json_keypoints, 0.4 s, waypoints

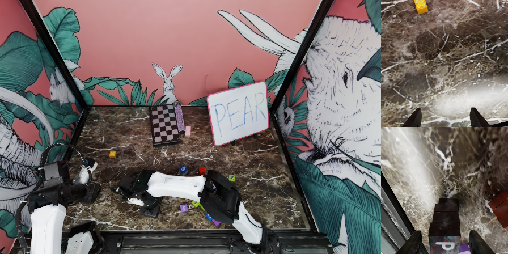R 124 89 61, 0 -1 -100, 98 -22 0, 53. L 170 321 148, 47 -10 -88, -21 -98 -1, 54. Camera -136 -36 910, 63 -2 -78, -1 -100 2
{"right": {"points": [124.3, 90.3, 180.6, 88.1, 97.0, 60.7, 159.6, 81.2, 60.5]}, "left": {"points": [113.9, 332.8, 253.5, 162.5, 285.1, 148.0, 178.0, 357.5, 148.4]}}

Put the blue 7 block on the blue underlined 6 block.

{"right": {"points": [130.8, 70.8, 230.7, 94.8, 80.0, 110.8, 165.9, 59.4, 110.7]}, "left": {"points": [114.1, 332.8, 253.6, 162.6, 285.1, 148.0, 178.2, 357.5, 148.5]}}
